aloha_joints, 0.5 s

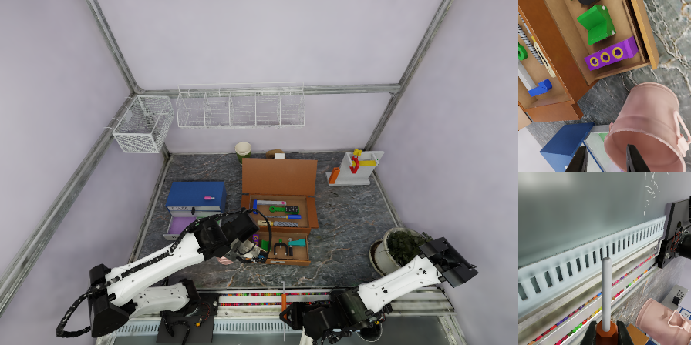R joints 110 62 22 -9 17 -74, -47 -25 67, 6 70 -71, 4 71 70, 14. L joints -58 65 59 -64 -17 63, 168 126 170, 40 -12 -91, -79 45 -41, 30. Camera -115 52 888, 63 0 -77, -1 -100 -1
[-1.005, 1.138, 1.028, -1.119, -0.301, 1.107, 0.32, 1.914, 1.081, 0.391, -0.152, 0.295, -1.285, 0.16]

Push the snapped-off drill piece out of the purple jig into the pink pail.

[-1.064, 1.251, 1.015, -1.043, -0.337, 1.496, 0.31, 1.914, 1.081, 0.391, -0.152, 0.295, -1.285, 0.00]
